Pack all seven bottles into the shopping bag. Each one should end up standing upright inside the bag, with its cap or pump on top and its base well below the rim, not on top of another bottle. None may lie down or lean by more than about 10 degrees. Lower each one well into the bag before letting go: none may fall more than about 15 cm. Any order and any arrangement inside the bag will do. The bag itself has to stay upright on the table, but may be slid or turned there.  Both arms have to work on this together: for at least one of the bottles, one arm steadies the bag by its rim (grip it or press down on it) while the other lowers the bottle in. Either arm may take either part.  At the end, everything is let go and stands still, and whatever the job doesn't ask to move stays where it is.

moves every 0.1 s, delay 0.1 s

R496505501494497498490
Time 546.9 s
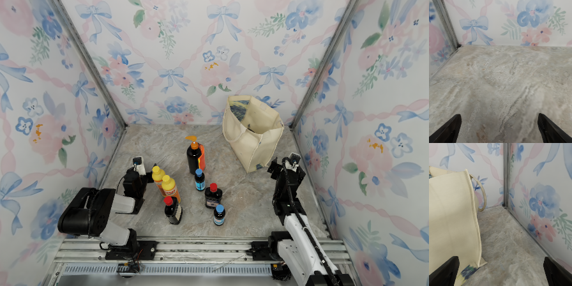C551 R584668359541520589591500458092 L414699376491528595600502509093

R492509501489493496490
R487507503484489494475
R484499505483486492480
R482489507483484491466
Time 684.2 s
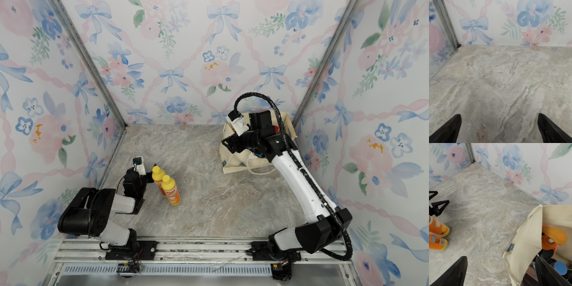C551 R517639371446559560574499568074 L414699376491529595600502509093

R477502483498498502500
R475502483498497502500
R466504477497495502500
R475501483499497502500
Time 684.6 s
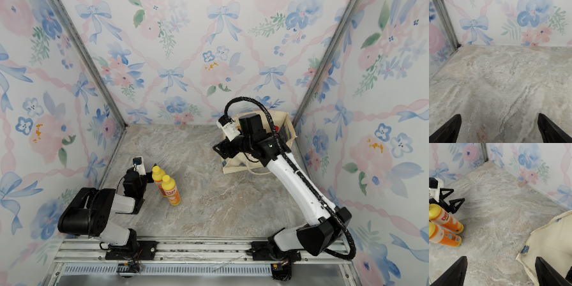C551 R507640364440560553568503573074 L414699376491529595600502509093

R476504485499497502500
R474507485498497502500
R466508480498495502500
R474505486499497501500
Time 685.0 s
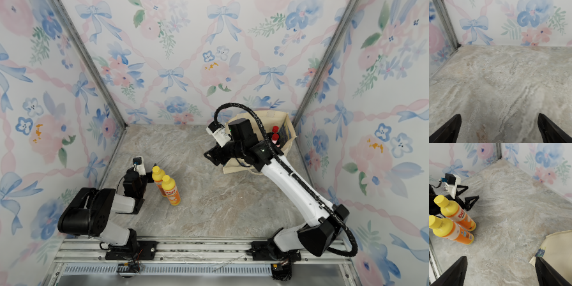C551 R498642357435561546562506578074 L414699376491529595600502509093

R474508488498498501500
R471512488498498500500
R463517484497496499500
R472516489497497499500
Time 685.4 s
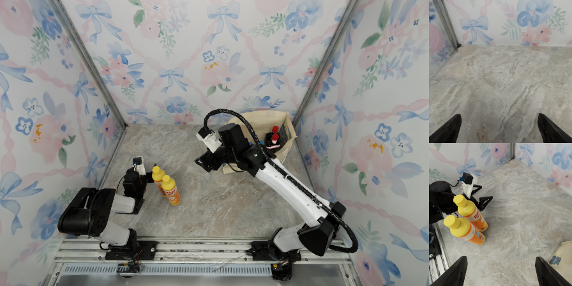C551 R489643351431560541556508583074 L414699376491529595600502509093

R474516491498498499500
R475514492499499499500
R472514489499498499500
R474515491
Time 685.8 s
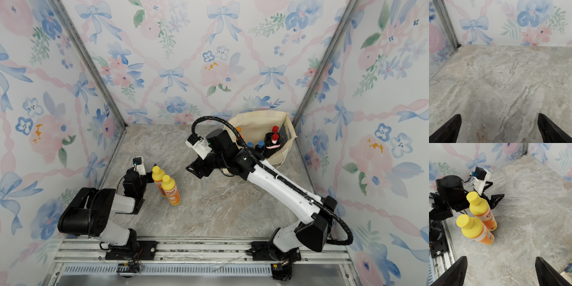C551 R481647346430562534550509586074 L414699376491529595600502509093

R481512496499501499500
R485510498500501499500
R487509499
R487509499500501499500
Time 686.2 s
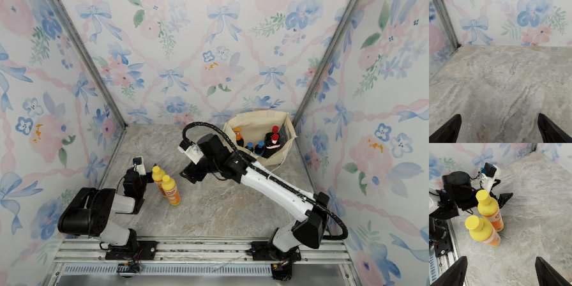C551 R475650343429563531548510587074 L414699376491529595600502509093

R488509499
R489509499500501499500
R489509499
R489509498500501499500
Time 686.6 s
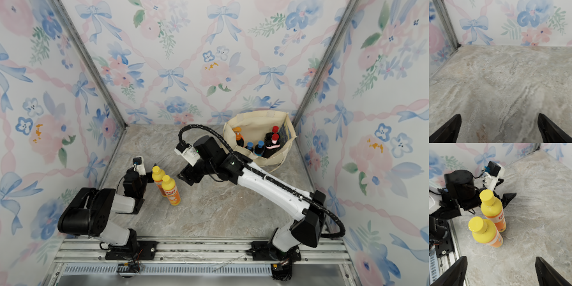C551 R473651341429564530546510588074 L414699376491529595600502509093

R491509499
R493509501
R495507502
R496506503
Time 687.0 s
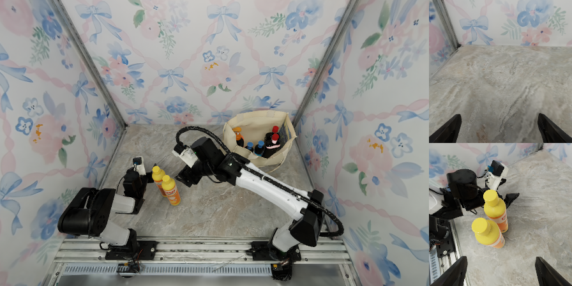C551 R471652341429564529545510589074 L414699376491529595600502509093

R496507502
R496507502
R497506502
R498504502
hold
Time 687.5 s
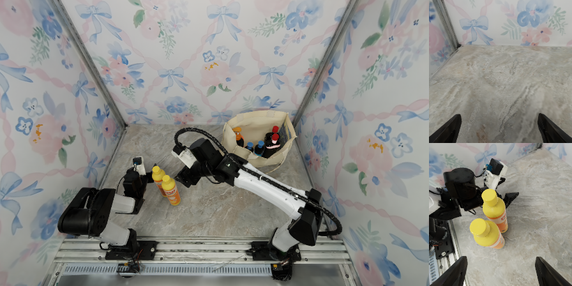C551 R470654341430564530547510588074 L414699376491529595600502509093

hold
hold
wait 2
R491502499502500500500
R481503500504500501500
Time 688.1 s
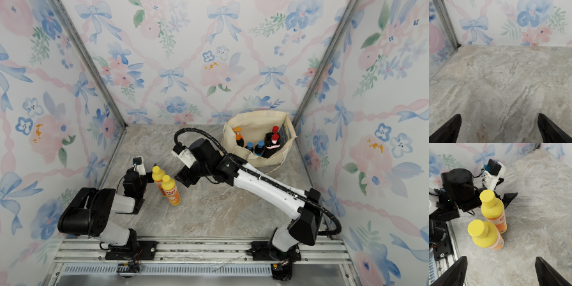C551 R470654341430564531547509588074 L414699376491529595600502509093

R473510497505499500500
R469514497505499499500
R471514499506500498500
R473512502507501498500
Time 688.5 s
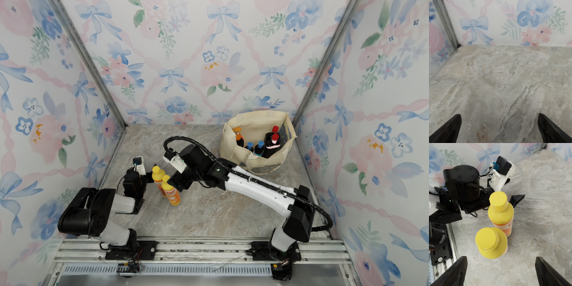C551 R462659339430565531545506589074 L414699376491529595600502509093

R476511502506500498500
R477510500505499498500
R484501501505499500479
R490493503504499502479
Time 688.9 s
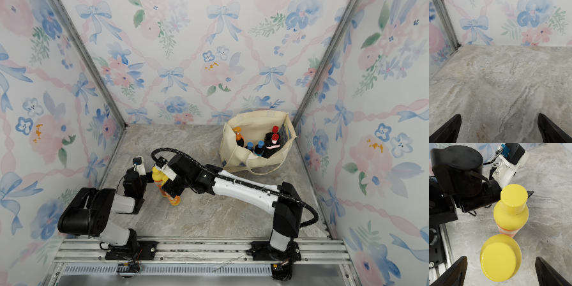C551 R455668337434568531544501590070 L414699376491529595600502509093

R495487505504500503488
R497486505503500503500
R498487505503500502500
R498487504503500502500
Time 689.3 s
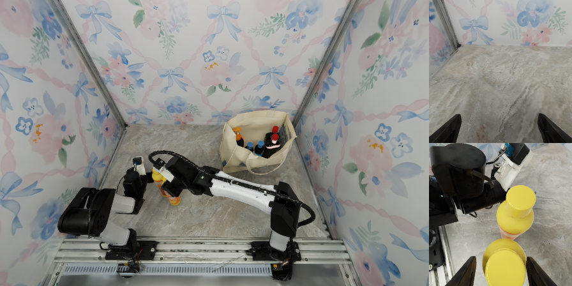C551 R453668337434568532544501590054 L414699376491529595600502509093

R498488504503500502460
R499493503502499501460
R500496502501499500464
R500497501501499500470
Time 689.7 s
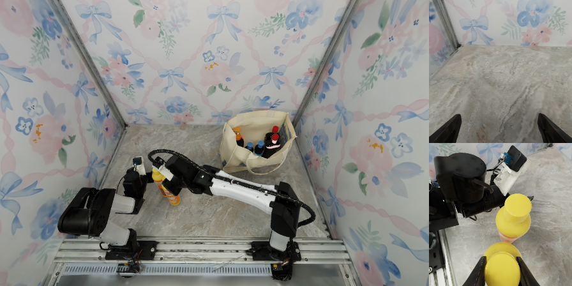C551 R453666337433566533544500590031 L414699376491529595600502509093

R500497500501499500470
R500497500500500500470
R500482501
R500467501
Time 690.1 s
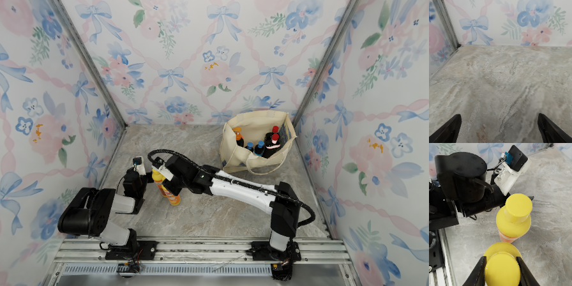C551 R453666337433567533543499590031 L414699376491529595600502509093

R499453501
R498440501502500505490
R497432502503500508490
R497432501503501508490
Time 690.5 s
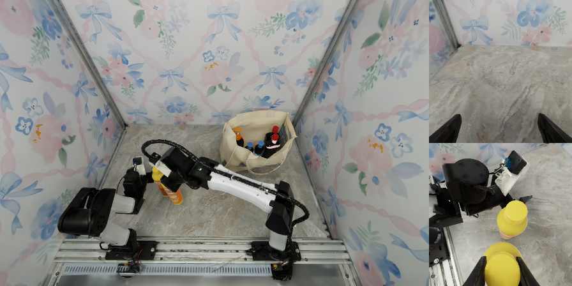C551 R453658337437571531542499591031 L414699376491529595600502509093

R498451501502501506490
R499471500501501505490
R501488501500501503490
R500493501500501503490
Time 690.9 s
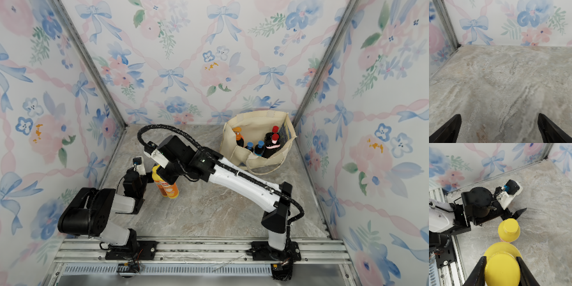C551 R453646337435569532542498591031 L414699376491529595600502509093

R497488501501501505490
R494483502503501507490
R494482502503501508490
R495482503503501508490
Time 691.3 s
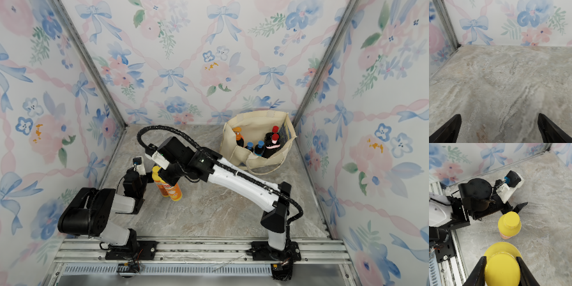C551 R454648337437571531542498591031 L414699376491529595600502509093

R496483503503501507490
R498486502502501505490
R500490500501501503490
R502492500
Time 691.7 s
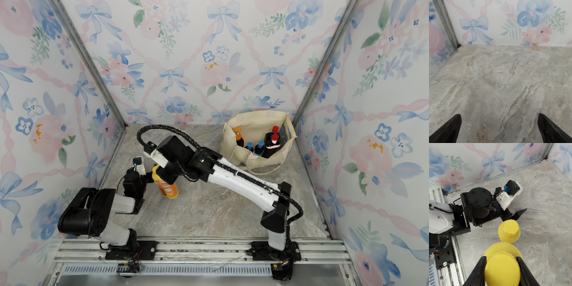C551 R452645338434568532542498591031 L414699376491529595600502509093

R503493499
R503493499
R511491501500502500490
R519490503499504499490
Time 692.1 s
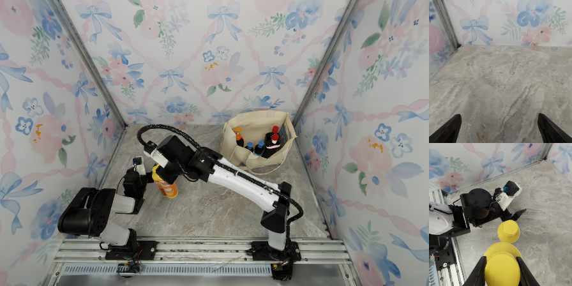C551 R452645338434567533543499590031 L414699376491529595600502509093

R529487505499506498490
R537487508498508496490
R549481513499511496490
R556475517499513496490
